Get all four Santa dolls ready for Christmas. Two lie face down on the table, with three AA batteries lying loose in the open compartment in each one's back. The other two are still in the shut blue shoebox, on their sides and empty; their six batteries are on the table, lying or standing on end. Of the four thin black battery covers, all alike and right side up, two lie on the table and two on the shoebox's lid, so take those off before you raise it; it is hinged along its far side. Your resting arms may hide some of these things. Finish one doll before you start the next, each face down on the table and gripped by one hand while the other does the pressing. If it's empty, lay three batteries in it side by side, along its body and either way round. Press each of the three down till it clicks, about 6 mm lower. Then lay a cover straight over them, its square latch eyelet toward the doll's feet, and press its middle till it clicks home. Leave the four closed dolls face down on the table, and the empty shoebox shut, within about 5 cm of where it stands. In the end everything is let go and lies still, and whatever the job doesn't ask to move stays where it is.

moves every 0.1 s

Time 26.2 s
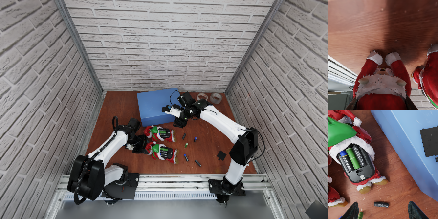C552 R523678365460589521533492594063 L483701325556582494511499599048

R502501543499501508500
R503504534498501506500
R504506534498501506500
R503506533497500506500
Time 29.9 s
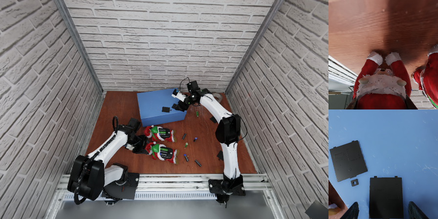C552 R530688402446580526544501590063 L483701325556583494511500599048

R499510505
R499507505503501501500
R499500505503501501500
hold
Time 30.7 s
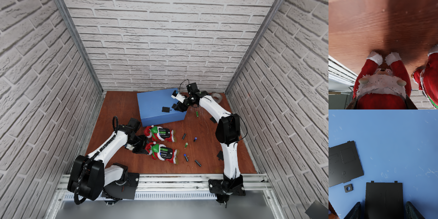C552 R528691403443578527544501590055 L483701325556583494511500599048

R504500499500502498492
R503500499500501498492
R503500499500501498492
R502500499500501498492
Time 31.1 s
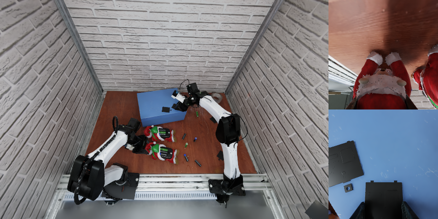C552 R528691403443578527544501590047 L483701325556583494511500599048

R502500499500501498492
R502500499500501498495
R502500499500500499495
R502491499499500499506
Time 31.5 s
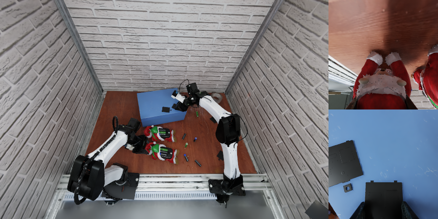C552 R529691403444578528545500590046 L483701325556583494511500599048

R502482498
R501476499
R498474500
R495479502501498504500
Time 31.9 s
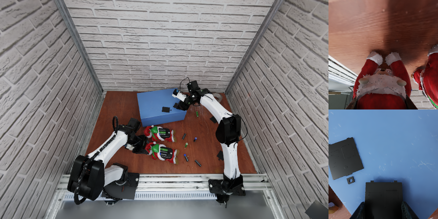C552 R531687402449581528547499588046 L483701325556583494511500599048

R493486503502498505500
R493491503501498505500
R492492504502498505500
R492492504502498505500
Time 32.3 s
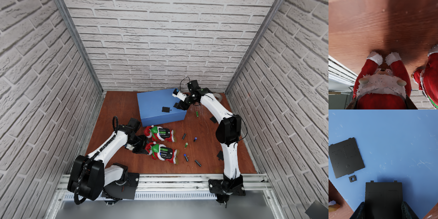C552 R531686402449582527547499588046 L483701325556583494511500599048

R492491504502497505500
R492491504502497505500
R492492504502498505500
R494497502501498504500
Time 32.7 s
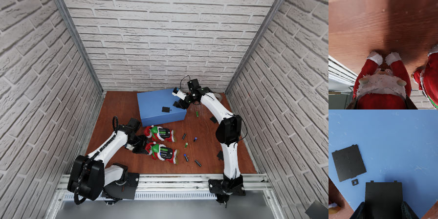C552 R530683403447580528546499589046 L483701325556583494511500599048

R497502502
R498503501
R500504501
R500503500
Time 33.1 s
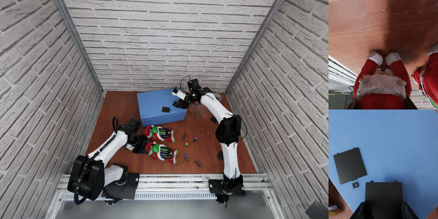C552 R529683403445578528545500589046 L483701325556583494511500599048

R500502500
R501502500
R501502499
R501502499
R501502499
R501502499
R501502499
hold
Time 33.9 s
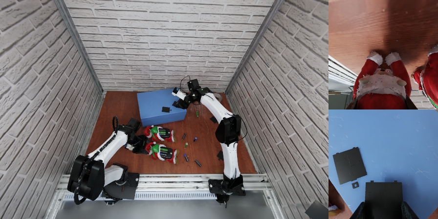C552 R529684403445579528545500589046 L483701325556583494511500599048

hold
hold
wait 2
R496496486501498500500
R492493472501497501500
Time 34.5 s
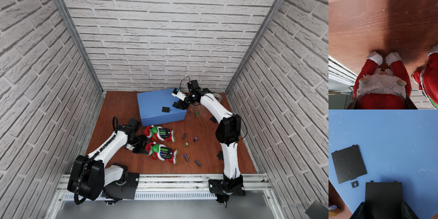C552 R530687401446580525545502589046 L483701325556583494511500599048

R492489472502497501500
R487472471507496503500
R484469466508495505500
R484475458507494505500
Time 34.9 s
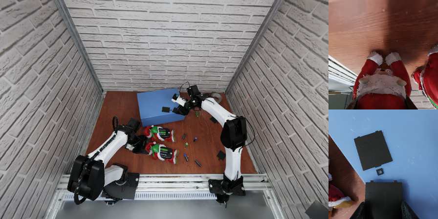C552 R529688390445580523541502591046 L483701325556583494511500599048

R487476472507496504500
R485476474507496505500
R485479471507496506500
R485483459505495505500
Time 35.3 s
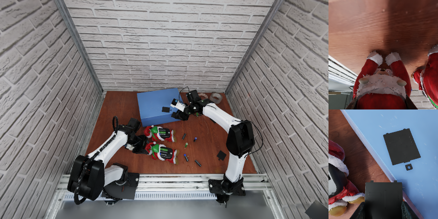C552 R526688379443579522537501593046 L483701325556583494511500599048

R486480470505496505500
R485477472507496506500
R486481469507496507500
R486486458505496506500
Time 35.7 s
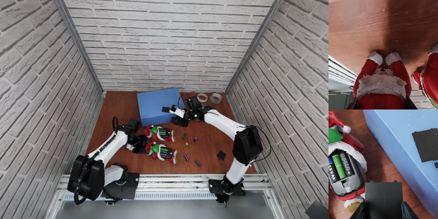C552 R524687368440577521532500595046 L483701325556583494511500599048

R486482470505497506500
R485480473506497506500
R487483471506497506500
R488488461505496505500
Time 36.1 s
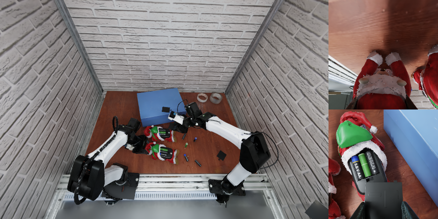C552 R521687357437575519527499596046 L483701325556583494511500599048

R488486470504497505500
R488484473505498505500
R488486472505499505500
R488490462505498504500
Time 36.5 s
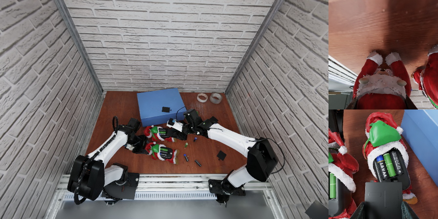C552 R518687345434574516522498597046 L483701325556583494511500599048

R489488471505498504500
R489487475505499505500
R489489474505500505500
R488493466505499505500
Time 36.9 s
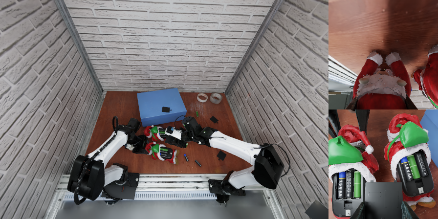C552 R515688334432572514518497598046 L483701325556583494511500599048

R484494464505498505500
R484494473505499506500
R485494481505501506500
R489492491504502505500
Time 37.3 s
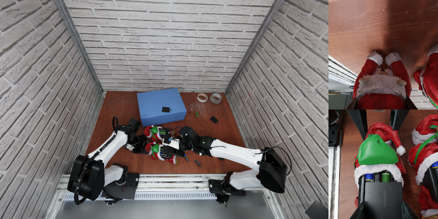C552 R512692323431571512512496599046 L483701325556583494511500599048

R490492497504503505500
R490493501504503505500
R490497499504502504500
R490499498503502504500
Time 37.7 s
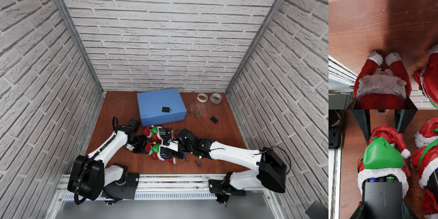C552 R510692321429570513513494599047 L483701325556583494511500599048

R492498500502502503500
R493500502502502503500
R494501503502502502500
R494503503502502502500
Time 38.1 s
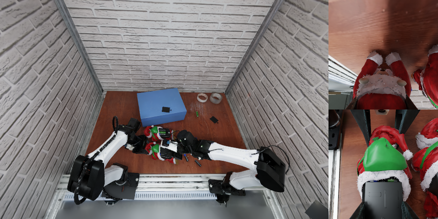C552 R509694321429569514514494599047 L483701325556583494511500599048

R493504503
R494501502
R494497502
R496495501
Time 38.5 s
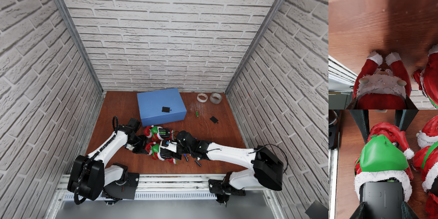C552 R508696322429569514514494599047 L483701325556583494511500599048

R496495501
R496496501
R496496500
R497496500
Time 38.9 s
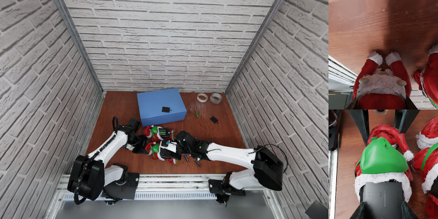C552 R508695322428568515514493599047 L483701325556583494511500599048

R498497501
R499498501
R500498501
hold
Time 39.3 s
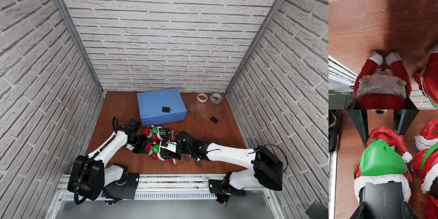C552 R507695322428568516515493599047 L483701325556583494511500599048

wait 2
R499501498
R497503497
R497503497
R499503498
R500504500
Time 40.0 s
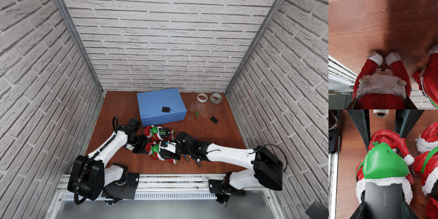C552 R506694321427567516515492599047 L483701325556583494511500599048

R501504500
R501504499499501499514
R501504499499501499514
R501504499499501499509
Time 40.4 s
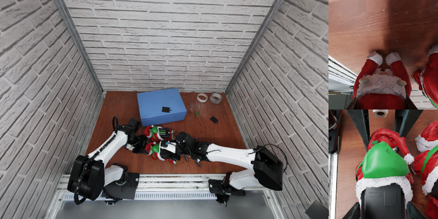C552 R507695321428567517516493598060 L483701325556583494511500599048

R500503500
R500502500
hold
R500499500499500496500
